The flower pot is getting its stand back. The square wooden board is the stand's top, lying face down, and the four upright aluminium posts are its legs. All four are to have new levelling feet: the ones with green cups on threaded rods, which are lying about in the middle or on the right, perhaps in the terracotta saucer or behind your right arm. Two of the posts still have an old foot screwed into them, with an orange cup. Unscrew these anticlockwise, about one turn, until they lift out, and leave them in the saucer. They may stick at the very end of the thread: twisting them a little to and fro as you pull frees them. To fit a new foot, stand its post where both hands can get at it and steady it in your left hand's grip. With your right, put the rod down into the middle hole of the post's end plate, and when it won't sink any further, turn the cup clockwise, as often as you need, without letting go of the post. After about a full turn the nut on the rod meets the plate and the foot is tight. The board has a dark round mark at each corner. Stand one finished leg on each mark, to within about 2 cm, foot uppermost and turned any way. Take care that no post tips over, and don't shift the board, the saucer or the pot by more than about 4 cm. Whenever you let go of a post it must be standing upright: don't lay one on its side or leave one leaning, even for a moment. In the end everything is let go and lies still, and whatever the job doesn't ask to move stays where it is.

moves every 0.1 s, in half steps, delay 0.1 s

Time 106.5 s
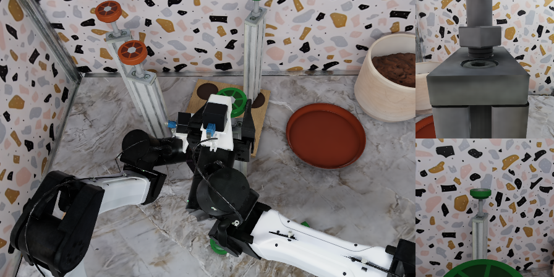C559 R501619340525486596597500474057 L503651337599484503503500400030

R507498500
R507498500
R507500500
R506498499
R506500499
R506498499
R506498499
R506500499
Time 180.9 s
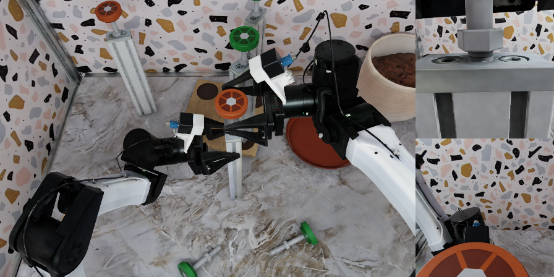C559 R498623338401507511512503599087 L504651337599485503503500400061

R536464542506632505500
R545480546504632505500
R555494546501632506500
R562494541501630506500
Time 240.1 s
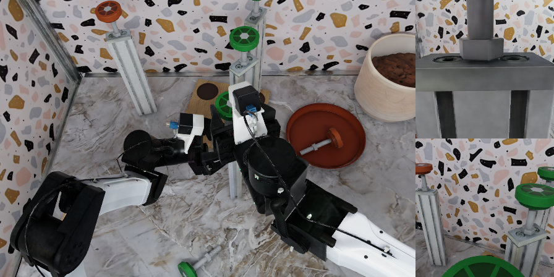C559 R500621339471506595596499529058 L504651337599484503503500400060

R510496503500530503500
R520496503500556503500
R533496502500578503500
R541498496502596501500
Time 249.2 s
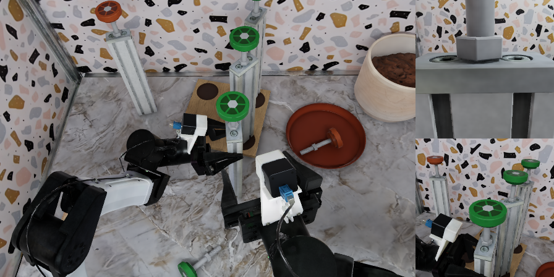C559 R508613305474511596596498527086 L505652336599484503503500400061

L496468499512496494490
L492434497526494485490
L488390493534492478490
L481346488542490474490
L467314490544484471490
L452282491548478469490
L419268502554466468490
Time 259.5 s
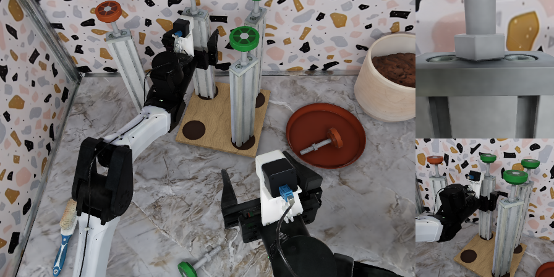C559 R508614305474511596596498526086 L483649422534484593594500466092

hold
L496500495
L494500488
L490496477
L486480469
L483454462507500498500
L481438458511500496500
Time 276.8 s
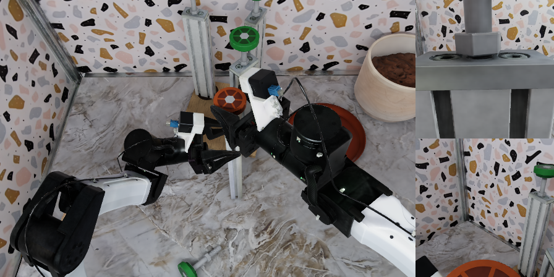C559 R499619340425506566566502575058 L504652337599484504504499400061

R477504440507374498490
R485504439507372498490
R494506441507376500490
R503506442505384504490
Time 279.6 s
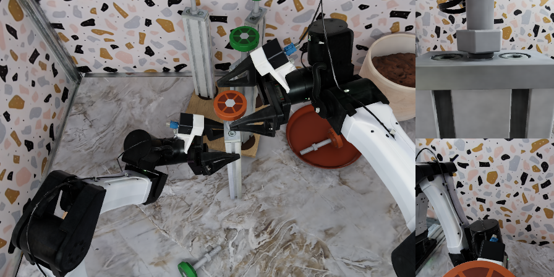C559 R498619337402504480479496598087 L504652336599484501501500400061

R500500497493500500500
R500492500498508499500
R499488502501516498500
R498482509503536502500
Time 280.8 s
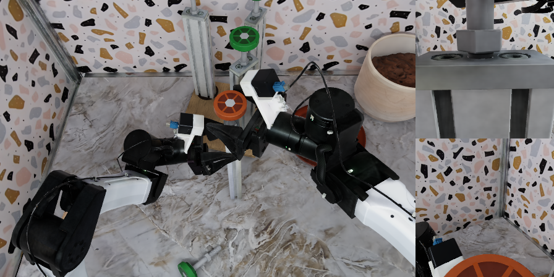C559 R496622338422508562562501578087 L504652336599484501501500400060

R566480529504624505500
R572480521504626505500
R575478513505628506500
R572478511505630506500
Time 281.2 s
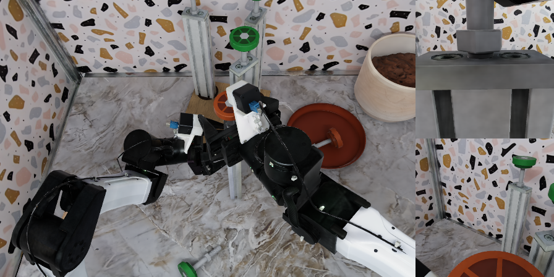C559 R498622339463508593593498537087 L504652337599484501501500400060

R568476503506632505500
R566478492506626505500
R562480481508620503500
R550484483506590502500
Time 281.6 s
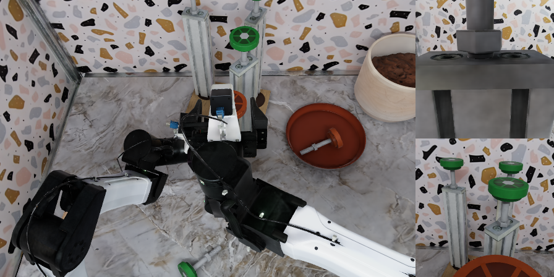C559 R499621341517505598598498483087 L504652337599484501501500400060

R534488485503564500500
R524490488503538500500
R514486491502522501500
R509490492502512501500
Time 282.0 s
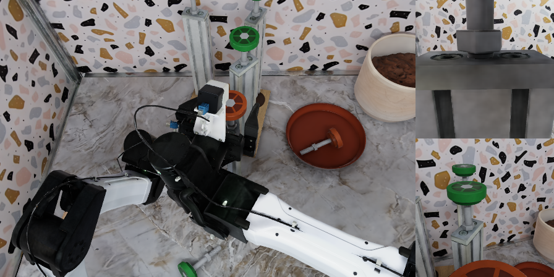C559 R502621341540504591592498460087 L504652337599484501501500400060

R502488494502506501500
R499490494
R499492494
R501492496
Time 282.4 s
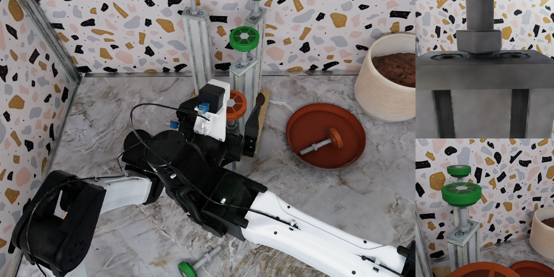C559 R502620341541504591591499459087 L504652337599484501501500400060

R501490496
R502490494
R502490494
R501492496
R501494496
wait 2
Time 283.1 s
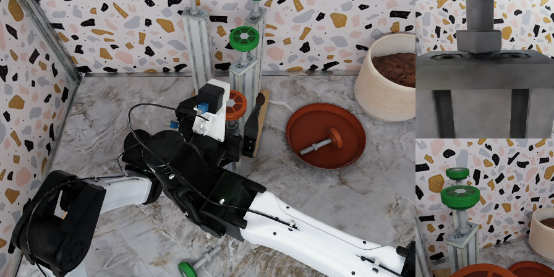C559 R502619340542504590591500457087 L504652337599484501501500400060

hold
hold
hold
R499500502500500500460
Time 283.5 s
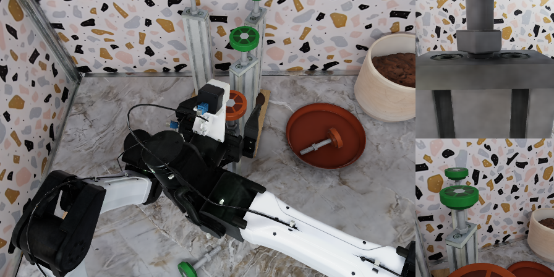C559 R502619340543504590590500457087 L504652337599484501501500400060

R499500502500500500460
R499500502500500500460
R502500501500500500460
R500500500500500500460
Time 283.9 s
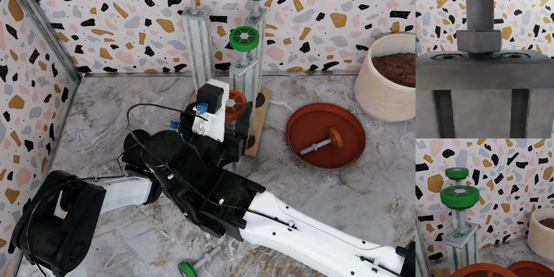C559 R502619340543504590590500457058 L504652337599484501501500400060

R502500501500500500460
R499498502500492503490
R495498504500486503490
R488492506500464503490
R484486508503444502490
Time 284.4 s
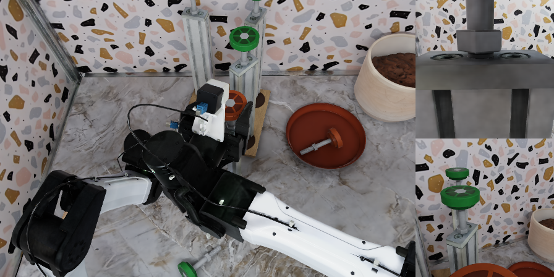C559 R501619340540504591592500460058 L504652337599484501501500400060

R468486503504408501490
R451486498506382499490
R447492490504370498490
R447498480500368497490
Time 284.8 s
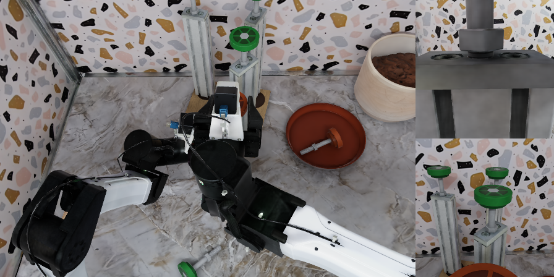C559 R500619340497504600600499503058 L504652337599484502502499400060

R450500473500370497490
R453504462500372497490
R459504454501374498490 L499500494
R464504448502376497490 L500500493
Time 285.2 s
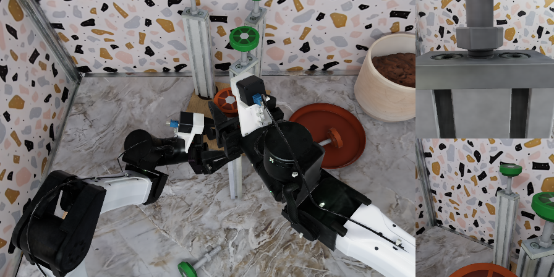C559 R499619341445506583584500555058 L504651338599484504503498400061

R469504442504376498490 L500502493
R474502438504376498490 L500502493
R483502440503372500490 L499500494
R491502438503370500490 L501500496
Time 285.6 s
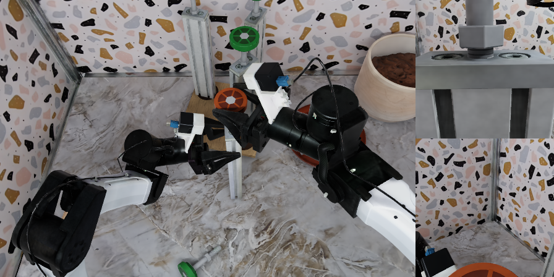C559 R498619339411506545545501589058 L504652337599484503503498400061

R498502439503376502490 L501500496
R506504442502384504490 L499500494
R506504455500412503490 L499500494
R507506470499438502490 L501500496
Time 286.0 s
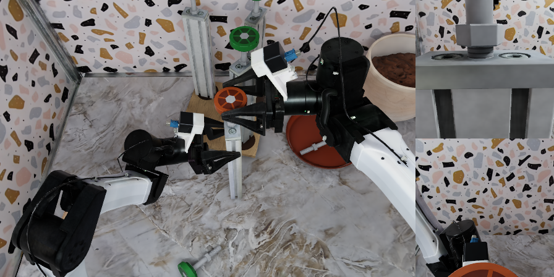C559 R498618338400504494494502600058 L504652337599484503503498400061

R507506478502464501490 L502500494
R505504486502478501490 L501500496
R504502491503488502490
R504500495503494502490
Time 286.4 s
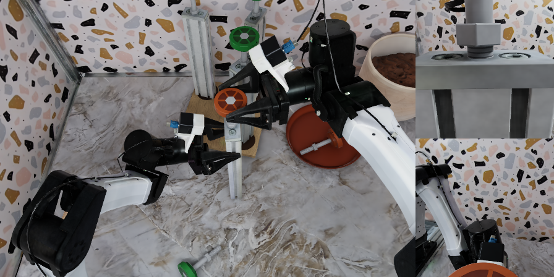C559 R498618337402504482482501598058 L504652337599484502502499400061

R505500496
R505500496
R504500495
R504500495
R504500495
R502500497
R501500496
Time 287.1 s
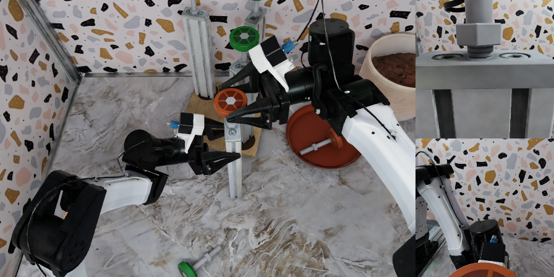C559 R498618337402504481481501598058 L504652337599484502502499400060

hold
hold
hold
hold
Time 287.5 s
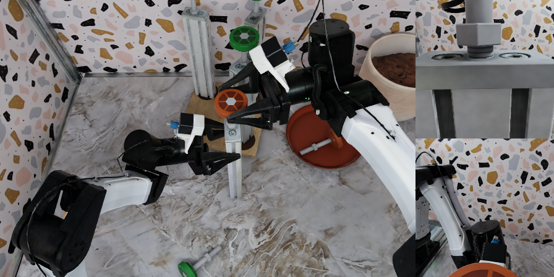C559 R498618337402504480480501598058 L504652337599484502502500400060

R500500500500500500531
R500500500500500500531
R500500500500500500527
hold
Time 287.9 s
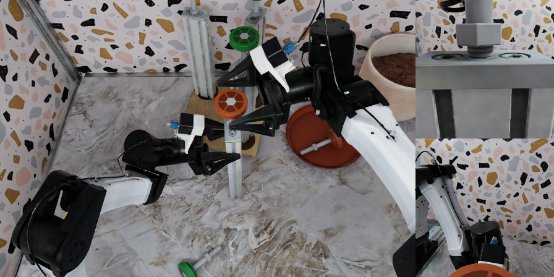C559 R498618337402503480480497598087 L504652337599484501501500400060

R501504498494500498500
R501504498494500498500
R501504498494500498500
R499500502496506499500
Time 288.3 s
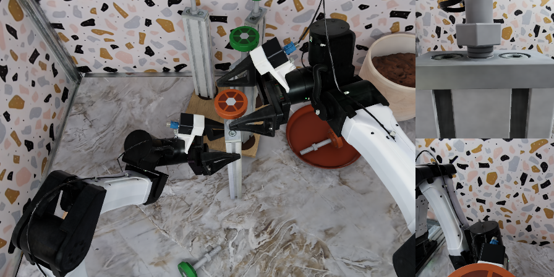C559 R498618337402504480480498598087 L504652337599484501501500400060

R498498506498514499500
R498488513500536500500
R498466516508556503500
R509450524511590506500
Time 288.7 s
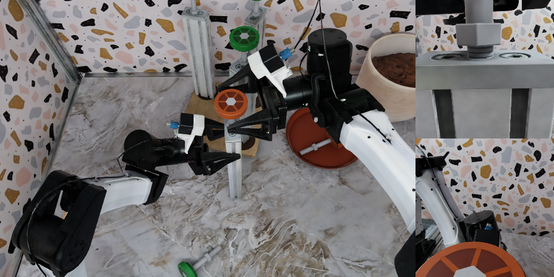C559 R498624338401506491491506599087 L504652337599484501501500400060

R515440536514614508500
R522450541512626507500
R531460548509632504500
R540472550506632505500
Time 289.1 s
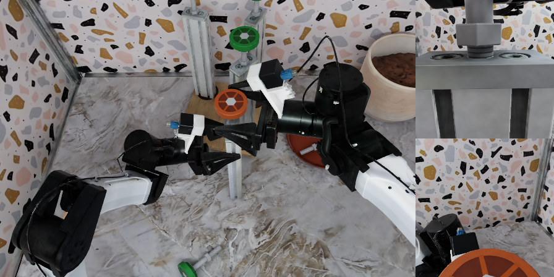C559 R497622337408508539540501592087 L504652337599484501501500400060

R551480548504630505500
R560478543504630508500
R568474536506628509500
R574470525507630510500
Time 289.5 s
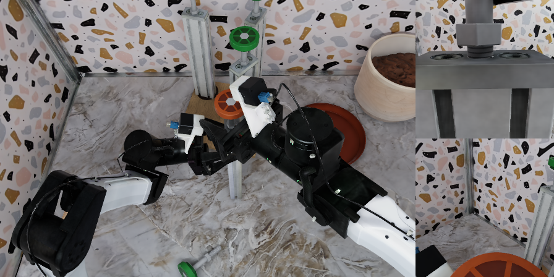C559 R496623339441510580581498559087 L504652337599484501501500400060

R577470517507632510500
R572468514509634512500
R569468504509636512500
R566472492510628510500
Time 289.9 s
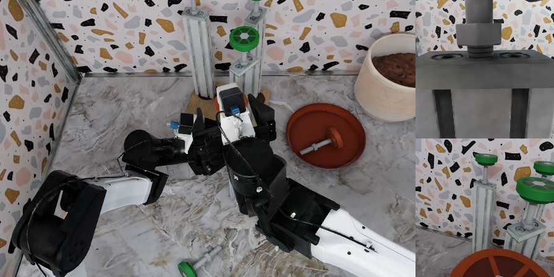C559 R498622341492508599600495508087 L504652337599484501501500400060

R562476481511620506500
R549484484509588504500
R534488488506560505500
R523488490505536506500
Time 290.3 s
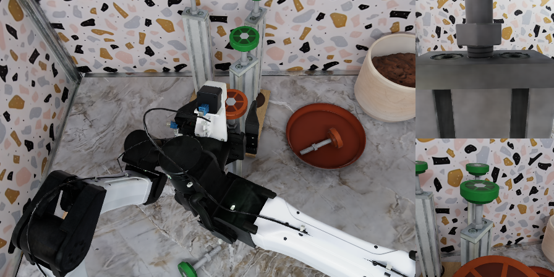C559 R501621341535504593593495465087 L504652337599484502502500400060

R512484494504522508500
R506488495504514508500
R501490496505508506500
R502494494504506505500
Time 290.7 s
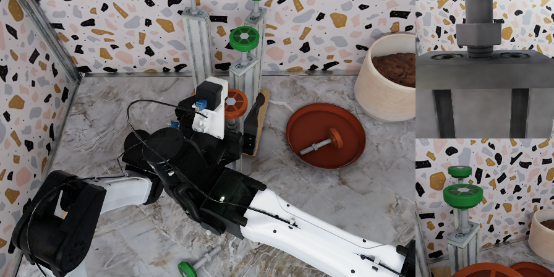C559 R501619341541505591591497459087 L504652337599484502502500400060

R502494494504506505500
R502494494503506502500
R501492496505506504500
R501490496505506504500
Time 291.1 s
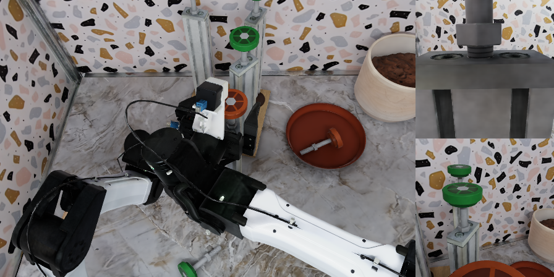C559 R501620341542505591591497458087 L504652337599484502502500400060

R501490496504506505500
R501492498
R503494500
R504502498
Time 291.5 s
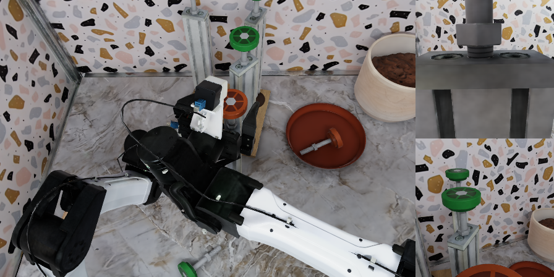C559 R501618341544504590590500456087 L504652337599484502502500400060

R503504500
hold
hold
hold
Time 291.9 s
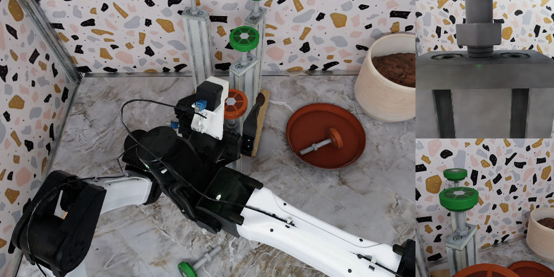C559 R501619340544504590590500456087 L504652337599484502502500400060

hold
hold
hold
R500500500500498500460
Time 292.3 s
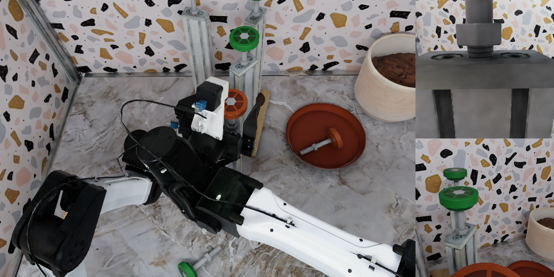C559 R502619340544504590590499456087 L504652337599484502502500400060

R500498500500498500460
R500500500500498500460
R499500502500498500460
R499500502500498500460
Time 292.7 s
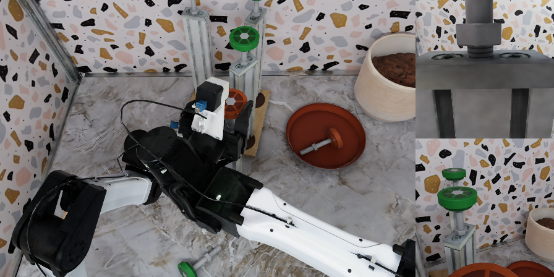C559 R502619340545504589589499455058 L504652337599484502502499400061

R499500502500498500460
R496498502500490503490
R493496502500484503490
R488490506502466504490
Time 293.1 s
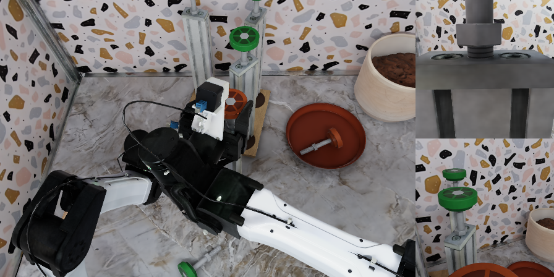C559 R502619340543504590590500457058 L504652337599484502502500400061

R481484508503450502490
R465484506504414501490
R447484500507386498490
R444490491502372497490
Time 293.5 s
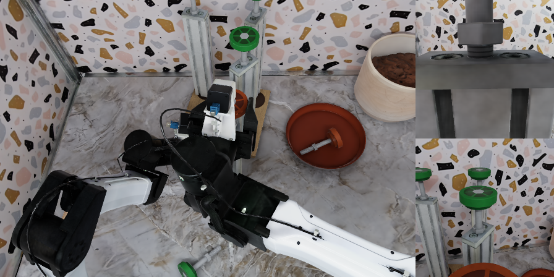C559 R501619340511504599599500489058 L504652337599484502502500400060

R443498483501370496490
R448500476501374496490
R451502468501374496490
R455502464501376496490
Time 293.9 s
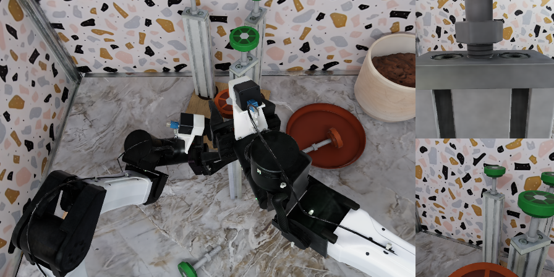C559 R499618340456504590590500544058 L504652337599484502502499400060

R460504457501378496490
R467502450501378496490
R474502448502376497490
R480502450502372497490
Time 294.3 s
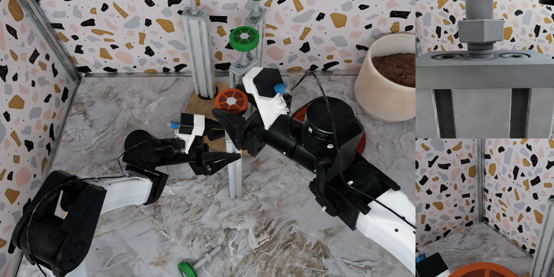C559 R498618339416504554554500584058 L504652337599484502502500400061

R488502449502370497490
R494502451500378500490
R504502455499388502490
R504504468497420500490
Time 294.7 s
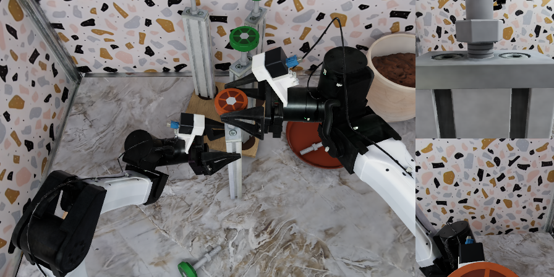C559 R498618337400504500500500600058 L504652337599484502502499400060

R504506485497448500490
R503496490502472501490
R503484492506482502490
R503474492508494503490
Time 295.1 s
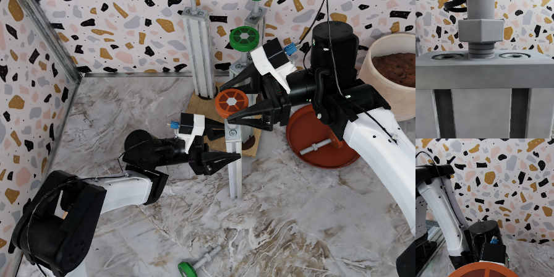C559 R498618336402503481480499598058 L504652337599484502502499400060

R503466492512500504490
R503444500517524510490
R504416505523548520490
R505416516520570517490
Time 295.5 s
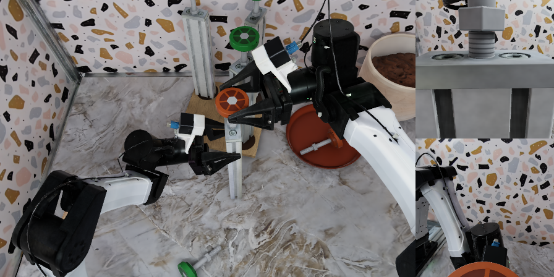C559 R499618336401503487487497599058 L504652337599484502502499400060

R508416529516584515490
R506426519521568508490
R504440511523552502490
R504456495525510504490
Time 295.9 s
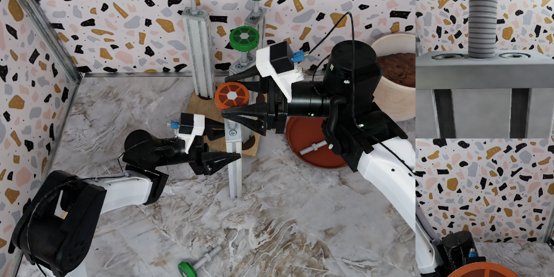C559 R498610336401500516516491598058 L504652337599484502502500400060

R503478480520478503490
R507492478510452503490
R510494477503438502490
R509488494493454500490
